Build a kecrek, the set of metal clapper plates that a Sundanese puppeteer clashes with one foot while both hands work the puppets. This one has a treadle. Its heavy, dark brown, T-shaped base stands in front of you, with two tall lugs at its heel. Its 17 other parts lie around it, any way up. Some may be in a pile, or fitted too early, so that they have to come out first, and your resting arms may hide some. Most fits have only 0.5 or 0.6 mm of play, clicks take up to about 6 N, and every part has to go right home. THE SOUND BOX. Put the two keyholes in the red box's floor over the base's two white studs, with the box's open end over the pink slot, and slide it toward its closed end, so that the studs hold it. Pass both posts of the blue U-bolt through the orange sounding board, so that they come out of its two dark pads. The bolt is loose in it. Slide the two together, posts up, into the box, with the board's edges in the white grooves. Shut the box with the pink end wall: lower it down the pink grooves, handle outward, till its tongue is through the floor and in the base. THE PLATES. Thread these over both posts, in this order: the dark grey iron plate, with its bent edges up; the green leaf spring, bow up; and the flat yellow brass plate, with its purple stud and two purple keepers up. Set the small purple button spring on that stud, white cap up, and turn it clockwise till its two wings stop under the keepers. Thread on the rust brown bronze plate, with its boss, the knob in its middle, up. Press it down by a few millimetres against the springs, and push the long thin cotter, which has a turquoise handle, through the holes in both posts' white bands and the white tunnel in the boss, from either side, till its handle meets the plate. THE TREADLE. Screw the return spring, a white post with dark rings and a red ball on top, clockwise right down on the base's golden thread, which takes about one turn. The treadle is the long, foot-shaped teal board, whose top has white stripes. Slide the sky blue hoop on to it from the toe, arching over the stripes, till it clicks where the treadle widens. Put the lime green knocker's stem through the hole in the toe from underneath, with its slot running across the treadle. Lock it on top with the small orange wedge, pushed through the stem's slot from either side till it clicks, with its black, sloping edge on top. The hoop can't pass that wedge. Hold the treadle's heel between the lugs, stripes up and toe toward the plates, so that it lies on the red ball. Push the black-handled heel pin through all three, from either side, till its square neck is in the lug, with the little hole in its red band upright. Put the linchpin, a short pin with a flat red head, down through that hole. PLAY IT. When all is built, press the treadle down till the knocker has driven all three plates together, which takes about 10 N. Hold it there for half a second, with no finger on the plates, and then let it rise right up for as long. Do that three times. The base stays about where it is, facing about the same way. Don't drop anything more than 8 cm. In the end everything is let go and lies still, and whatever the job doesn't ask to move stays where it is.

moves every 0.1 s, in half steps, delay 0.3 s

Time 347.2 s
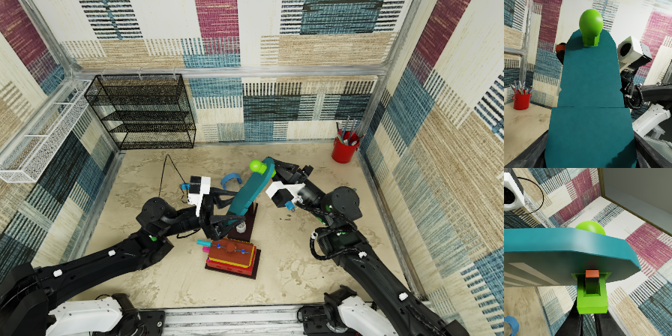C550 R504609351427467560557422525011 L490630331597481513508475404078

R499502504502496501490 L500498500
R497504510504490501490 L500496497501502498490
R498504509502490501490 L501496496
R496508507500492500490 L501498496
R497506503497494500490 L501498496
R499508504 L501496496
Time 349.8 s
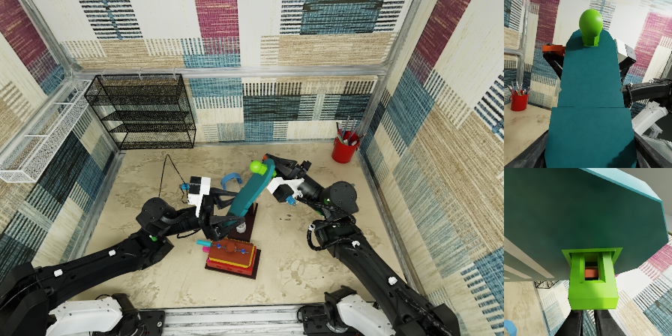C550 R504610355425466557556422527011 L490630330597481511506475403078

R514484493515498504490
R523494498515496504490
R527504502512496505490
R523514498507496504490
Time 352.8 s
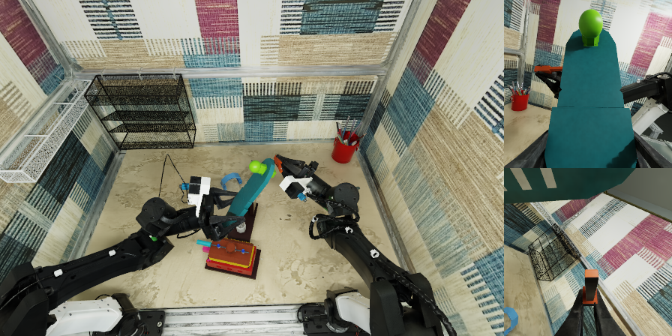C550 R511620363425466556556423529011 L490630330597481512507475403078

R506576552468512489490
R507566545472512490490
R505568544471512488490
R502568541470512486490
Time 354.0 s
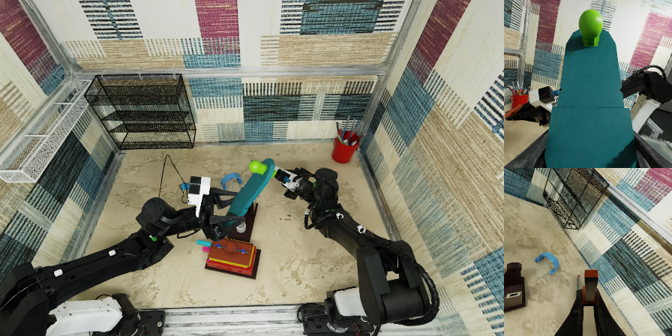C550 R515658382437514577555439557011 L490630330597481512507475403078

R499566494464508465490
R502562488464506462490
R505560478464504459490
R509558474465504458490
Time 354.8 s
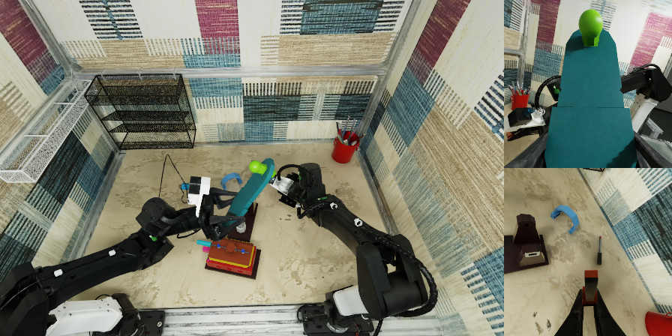C550 R518677381457557570546447571011 L490630330597481512507475403078

R528546453462498458490
R531544450462496458490
R534542447459496458490
R536538447459496458490
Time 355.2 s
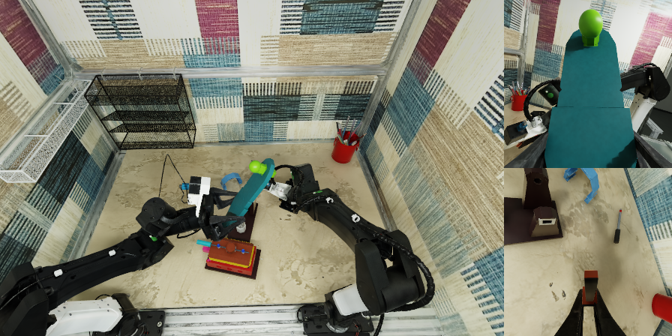C550 R522686375473577558538453580011 L490630330597481512507475403078

R539534450458496460490
R542532446458496460490
R543532445457496461490
R543530445457496461490
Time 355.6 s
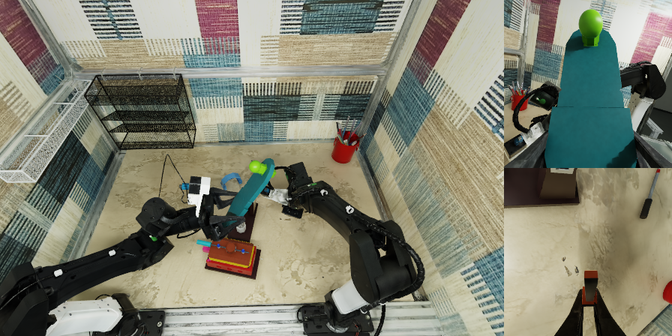C550 R528693369491590542531462587011 L490630330597481512507475403078

R545528446455496463490
R548524449455498463490
R549524447455498463490
R549526447454498462490
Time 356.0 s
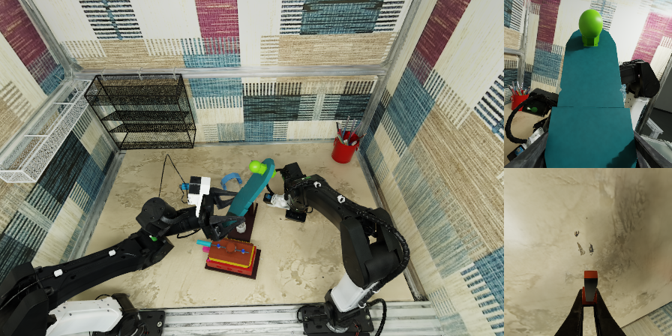C550 R535699363509597525528474592011 L490630330597481512507475403078

R539532457462496471490
R528532466471496478490
R517528473479496488490
R512526476482498490490
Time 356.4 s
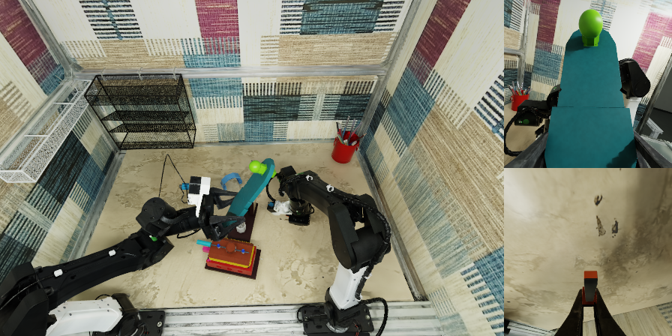C550 R542705357526596506525487596011 L490630330597481512507475403078

R509526476484498492490
R508524478485498493490
R505522478487498497490
R503520481488498498490
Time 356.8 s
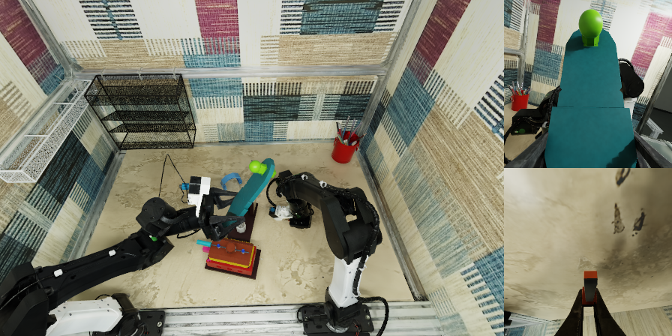C550 R545709356533594499524492597011 L490630330597481512507475403078

R501522483488496498490
R500524482488496498490
R501518480488496498490
R503512481488496498490
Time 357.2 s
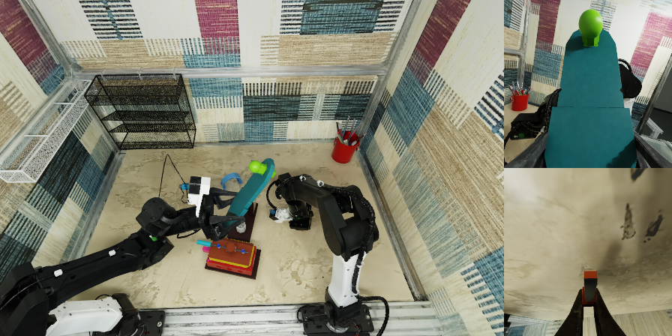C550 R545712355534594498524493597011 L490630330597481512507475403078

R501506483490498499490
R503506481488498498490
R501504480488496498490
R501504480488496498490
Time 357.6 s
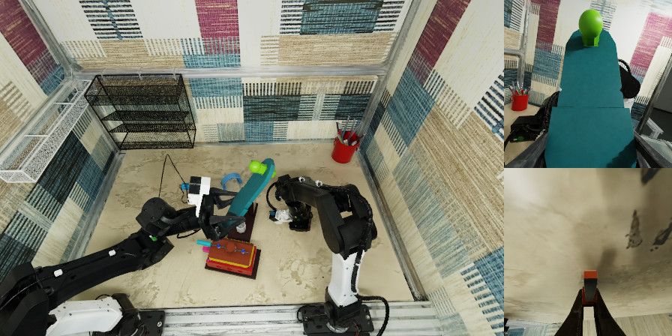C550 R545714355534594498524493597011 L490630330597481512507475403078

R503504481488498498490
R504502483490498499490
R502500486493498499490
R499498492
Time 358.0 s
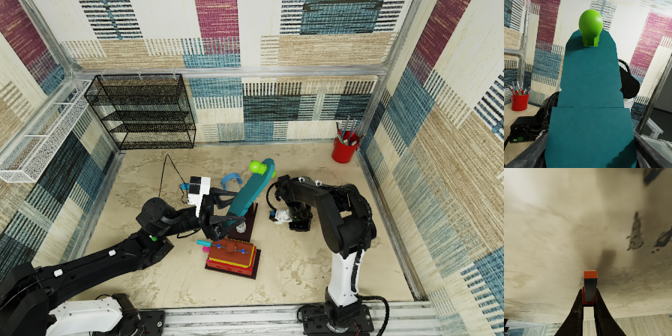C550 R545714355535594497524494597011 L490630330597481512507475403078

R499498494
R498500496
hold
hold
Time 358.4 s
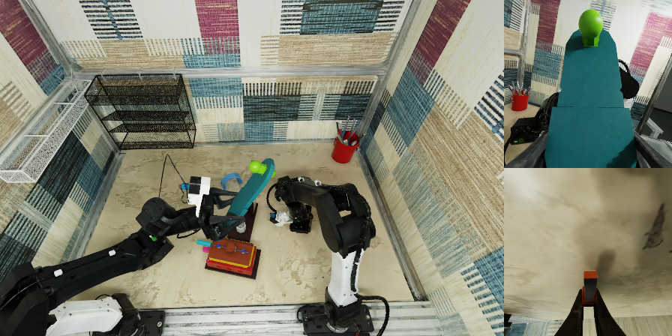C550 R546715353536593494524497597011 L490630330597481512507475403078

R497498503
R497498503
R497498503
R497498503
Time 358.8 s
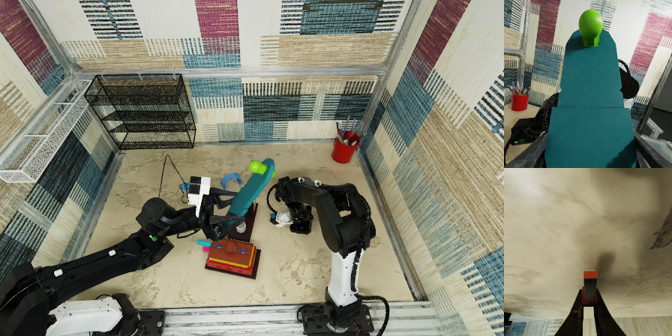C550 R546715353536593494523498597011 L490630330597481512507475403078

R497498503
R497498503
R497498503502500501514 L488496527495486506490
R497498503502500501510 L477492556491474511490
R497498503502500501508 L477490556489474509490
R489470504 L468486567488468511490
R478442505 L462496567484468516490
R476434506500500500500 L467500558484472516490
R472422518512506507500 L458498556484468516490
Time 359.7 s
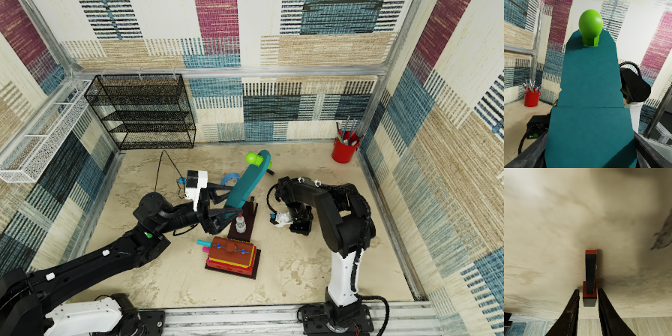C550 R546715352536593493523498597021 L488629336597484521516473405078

R474420522520514514500 L452502554480466517490
R479432519518516513500 L456504547484470516490
R477432530526520519500 L469502534488480511490
R475434539530522523500 L486506517492490506490
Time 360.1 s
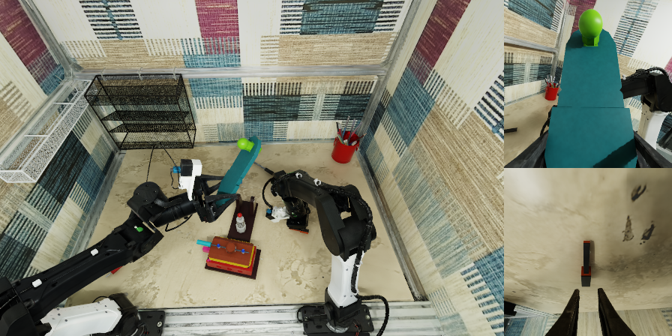C550 R542707355534594496521496598021 L482628344593493536532468411078

R472428547535526529540 L495506509496496505490
R467420558541526532540 L498498506
R459420568544528534540 L496492505
R454422571543528536533 L496490505
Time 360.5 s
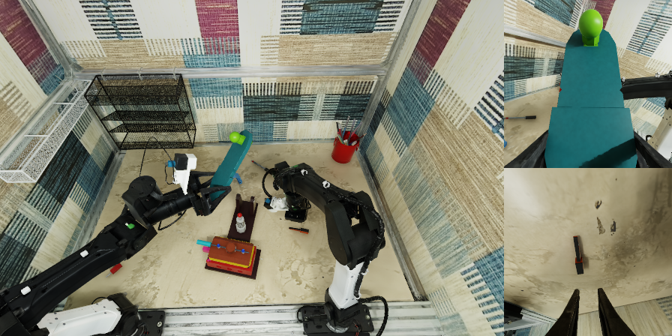C550 R539699357527596503527489596021 L477629349589500545542465416078

R464442559534522528523 L497488503
R457444563534524528508 L499490502
R451444568534528531500 L499494502
R456446565532526527500
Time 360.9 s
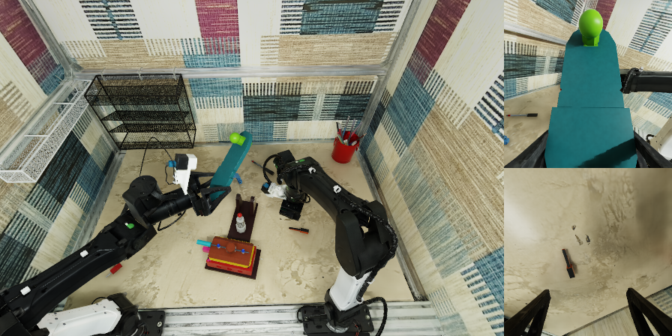C550 R534689364515597517539478590085 L477630349589502546543465417078

R443452572531526528500
R430462575528528529500
R425468578525528529500
R419486578521530528500
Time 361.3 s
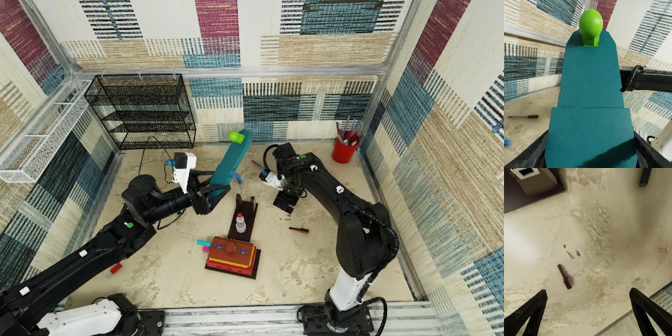C550 R529683370507596527550473582092 L477629349589501546544466417078

R418498577517530527500
R413502576515532528500
R435496563515526523500
R433498561515526526500
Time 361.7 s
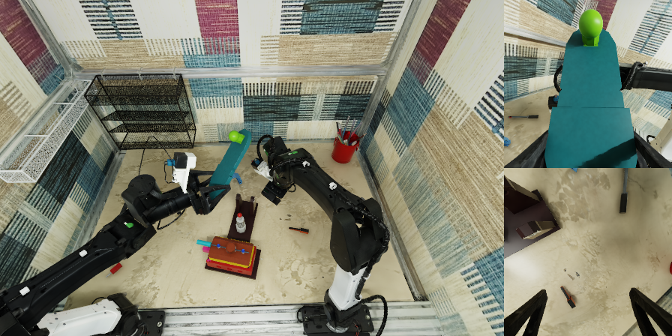C550 R518680378500593536562472573092 L477629349589501546544466417078

R428500562515526526500
R413506570514528530500
R429504558514522524500
R428508555511522525500
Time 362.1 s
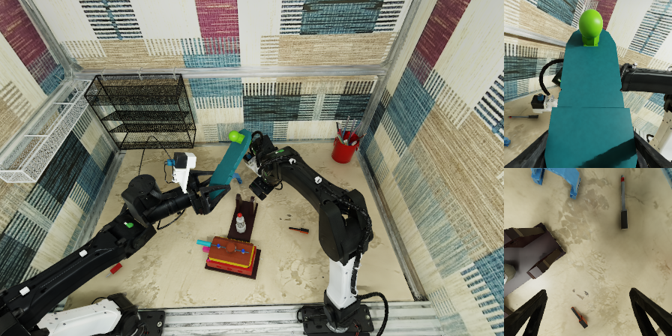C550 R509682384497592538571475566092 L477629349589501546544466417078

R427510556511524527500
R411514563511524530500
R428512552509520526500
R429518550508518525500
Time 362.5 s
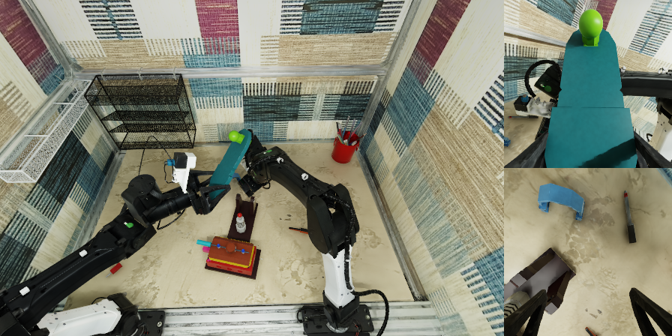C550 R499685389493592540578480559092 L477629349589501546544466417078

R428520555508520528500
R416526560508522530500
R432522550508516525500
R442528548507514519500
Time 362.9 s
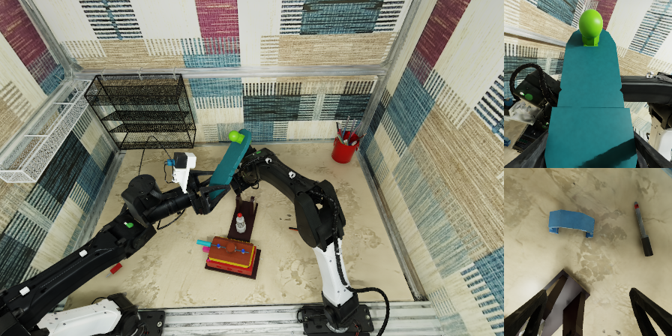C550 R489690393489591540583487554092 L477629349589501546544466417078

R452526551509512518500
R453526557512512517500
R458528551510510516500
R466524547510508513500
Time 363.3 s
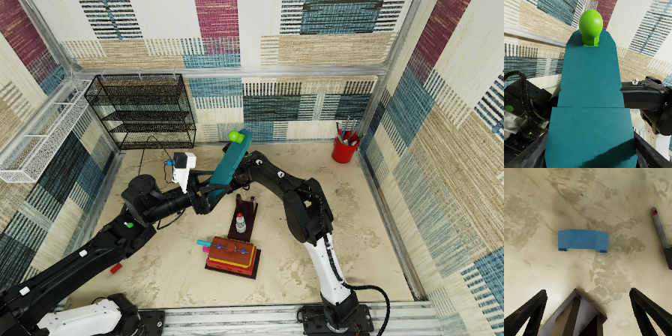C550 R481697397485590540587493549092 L477628349589501546544466417078

R470516545511506512500
R474510546511506512500
R478502542509506511500
R481504539509506511500
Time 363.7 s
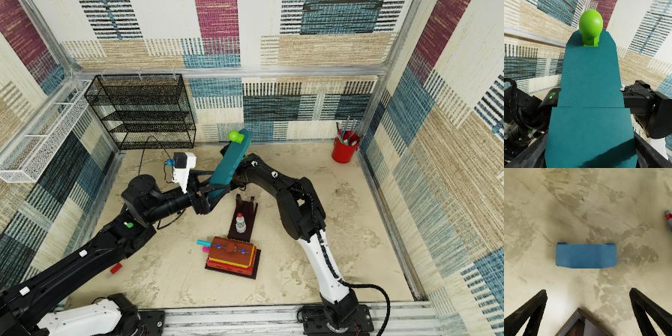C550 R478703400484590540588495547092 L477628349589501546544466417078

R482506537511506509500
R485510537509506508500
R484514538509506508500
R485512537509506508500
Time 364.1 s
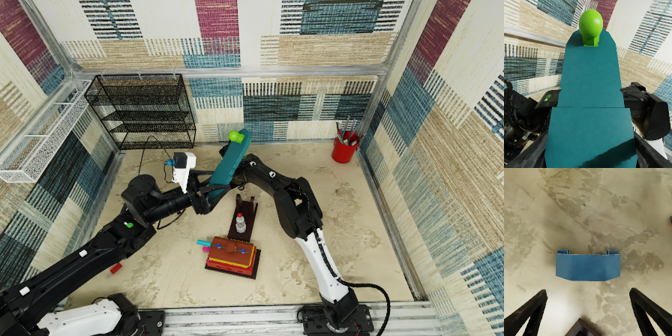C550 R476704402483590541588496547092 L477628349589501546544466417078

R487506534509506508500
R487498534509506508500
R487494534511506509500
R489496532509506508500
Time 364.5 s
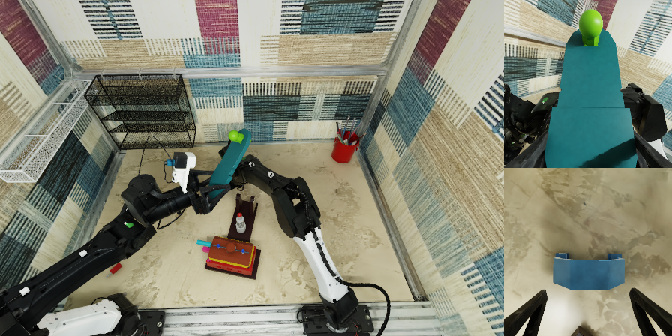C550 R476707403483590540588496547092 L477628349589501546544466417078

R490500528509506508500
R491500526508506506500
R495498519506504505500
R498496512
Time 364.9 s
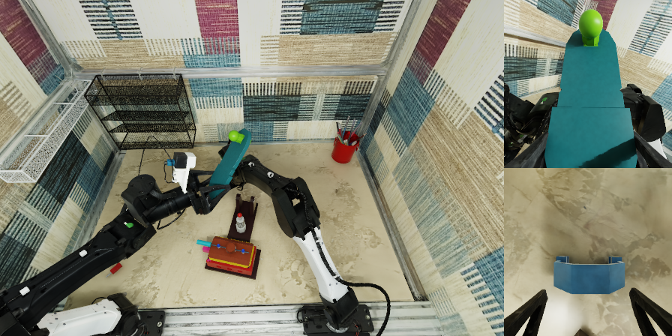C550 R475707404482589542589496546092 L477628349589501546544466417078

R501496506
hold
hold
hold
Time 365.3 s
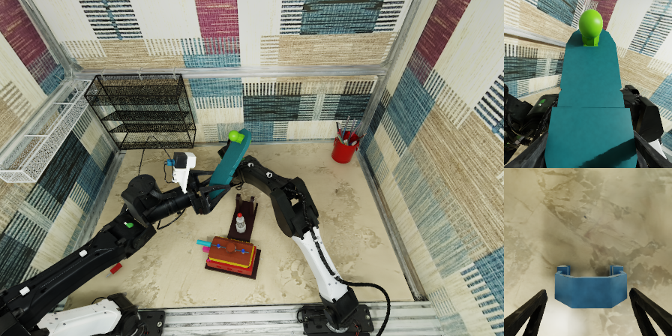C550 R473707407480587544589497545092 L477628349589501546544466417078

R503500497
R503500497
R504500498
R504500498
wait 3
R503504500
R503506503
R501512506
R498520509
R495526512
R493530515
R493522515
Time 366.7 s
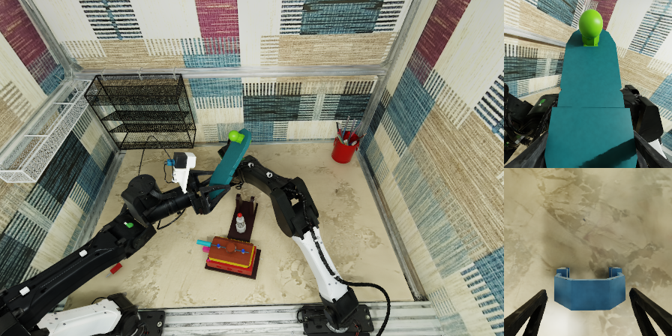C550 R473707407480587545589497545092 L477628349589501546544466417078

R493516515
R492512516
R490514518
R489518519
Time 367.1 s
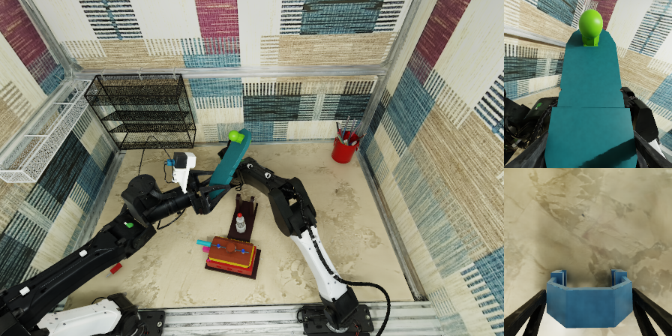C550 R473711408481588544590497544092 L477628349589501546544466417078

R489520519
R490514515
R491508514
R493502512
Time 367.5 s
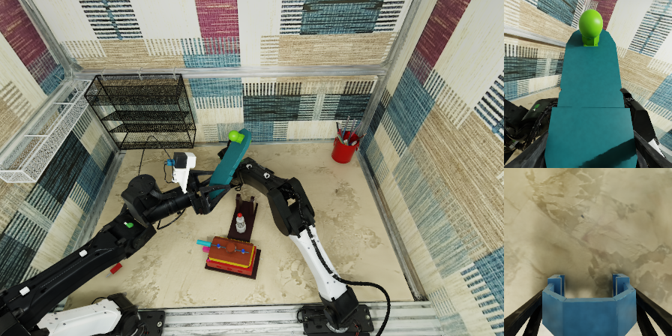C550 R473713409481588544590497544092 L477628349589501546544466417078

R493500512
R493502512
R494502510503500503460
R495502509502500501460
R496502505502500501460
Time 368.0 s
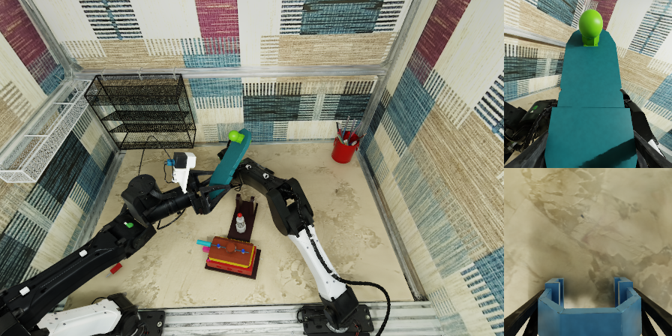C550 R472714409481588544590497544092 L477628349589501546544466417078

R497502503500500500460
R500504500500500500460
hold
R500504497
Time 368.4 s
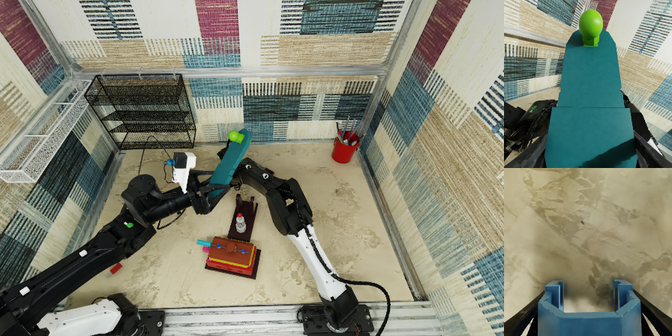C550 R472714411481587545590497544085 L477628349589501546544466417078

R500504497
R501504498
R500504497
R501504498
R501504498
R500504497
R503504497
R503504497
R503504497
R501504496
R501504496
R503476497 L518492476490508494490
R504446495497500500490 L534484450481516489490
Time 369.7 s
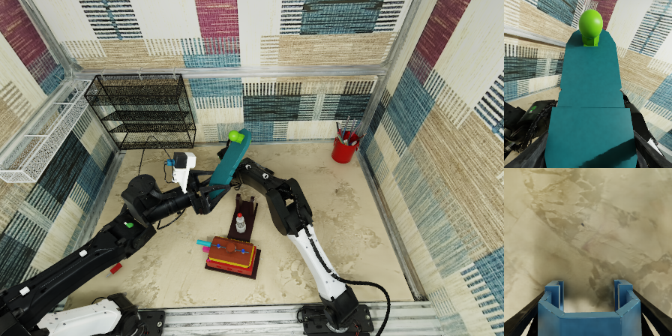C550 R471714411480587546590497544085 L477628349589501546544466417078

R503434497 L536480444479516488490
R503412513503508515490 L538472430473520485490
R501396527508516528490 L532464428470520486490
R504402527508518528490 L523466438473516485490
R503390537513522537490 L521464434469516487490
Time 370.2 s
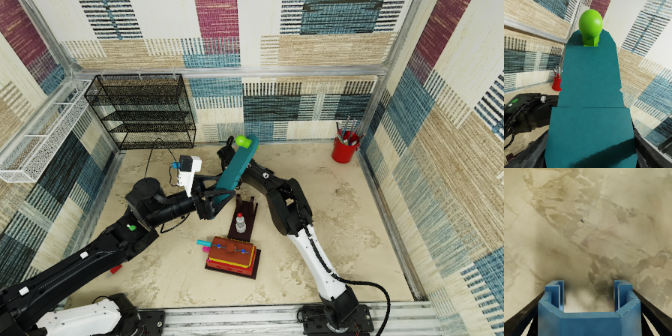C550 R472713410482588544590497544085 L481628345591501541538460417078

R497380541517524545490 L521468429463518488490
R492388535516520540490 L516474443468514492490
R492384540518522544490 L501470459465506492490
R494384542519524549490 L488466477460500492490
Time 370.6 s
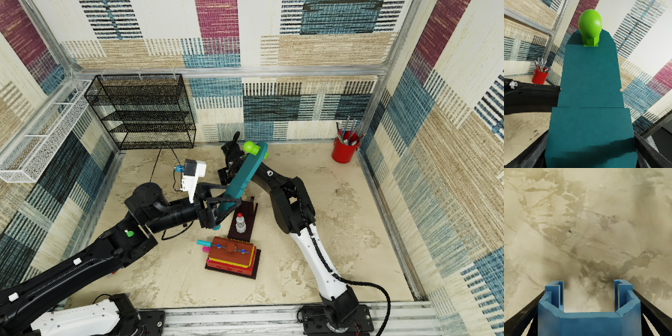C550 R475709414479587545593505535085 L487624333595499531525446420078

R498382540519522552490 L470470511464488496490
R498376543520522551490 L455476541474478499490
R497372544523520548490 L449488561482472503490
R495368540523518548490 L444500570486470507490
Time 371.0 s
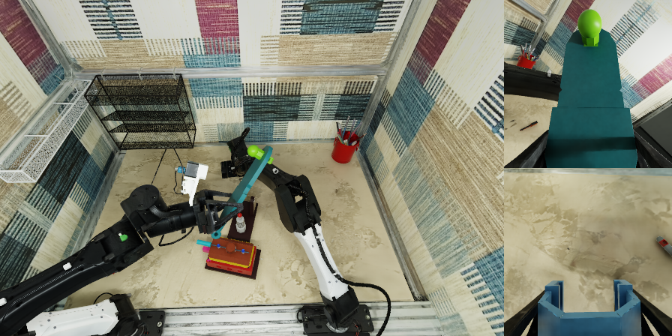C550 R476704418471582550595519524085 L488619327596499527519433428078

R496370533523516548490 L445502569491472508490
R497370531521516546490 L448502566495474509490
R501366530523516548490 L454508571491474508490
R504360532524516549490 L460514573486474507490
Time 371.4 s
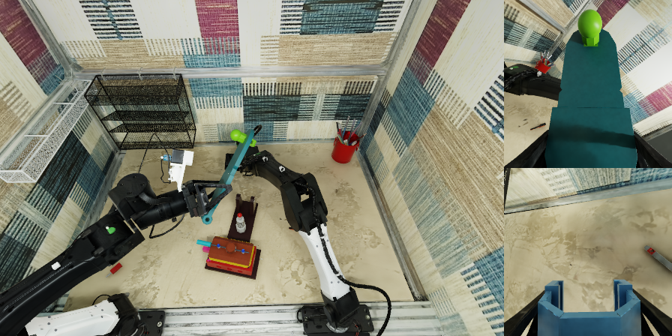C550 R478698423464574557593534514085 L480616337592502540529429436078

R505362528524514546490 L466516568485478506490
R507352526526514550490 L508522543478490498490
R509348523526516553490 L547526518471504491490
R506356518524512546490 L556522502473508488490
